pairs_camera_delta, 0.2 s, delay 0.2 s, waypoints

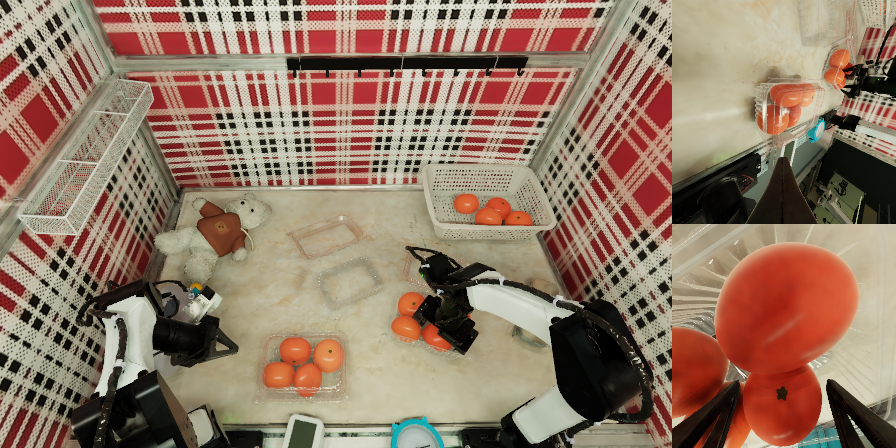R 249 265 876, 1 64 77, 74 51 -44, 89. L -213 254 745, 69 40 60, 71 -51 -48, 0. Camera 890, 0 -64 -77

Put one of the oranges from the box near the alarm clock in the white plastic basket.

R: position x=-3 y=+0 z=+5 rotation rx=+0.2 ry=-0.3 rz=+0.0 grip=-1 | L: position x=+0 y=-1 z=+0 rotation rx=-0.1 ry=+0.0 rz=+0.3
